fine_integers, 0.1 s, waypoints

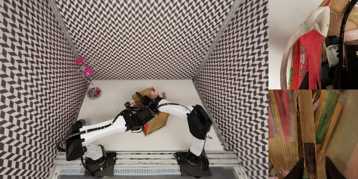R 298 -74 69, 29 -13 -95, 61 -74 29, 37. L 236 45 193, 69 -10 -71, 42 -75 52, 12. Camera -114 70 872, 64 1 -77, 0 -100 -1
29843,-7408,6911,27141,10052,3277,3733,23595,4456,19300,24675,8754,9483,1233

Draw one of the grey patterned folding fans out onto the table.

29852,-7364,5484,27146,10203,3262,3860,23568,4402,19373,24697,8878,9443,0
